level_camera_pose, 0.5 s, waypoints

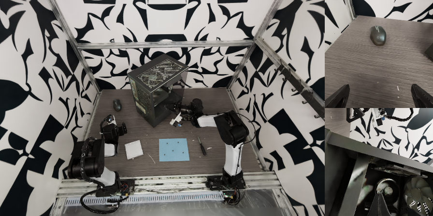R 30 674 512, -99 -7 14, 1 -94 -35, 0. L -301 815 459, -18 45 88, 98 -2 21, 94. Camera 887, 1 80 60, 100 -1 0
R508668378401493514501406465000 L425704365482545588598498521094

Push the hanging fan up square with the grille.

R491669381401496516499406467000
